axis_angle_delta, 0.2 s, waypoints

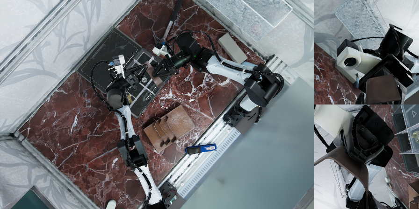R 402 -118 201, 30 93 -20, -26 -12 -96, 3. L 460 -114 198, -20 -96 18, -53 26 81, 3. Camera 265 17 1157, 5 -5 -100, -74 -67 0

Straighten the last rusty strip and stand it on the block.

right position: -0.1 -0.2 -1.1; rotation: -0.20 -0.96 0.18 13.9; gripper: 0.0
left position: -0.1 0.1 -0.3; rotation: 0.25 0.94 -0.22 9.3; gripper: 0.0
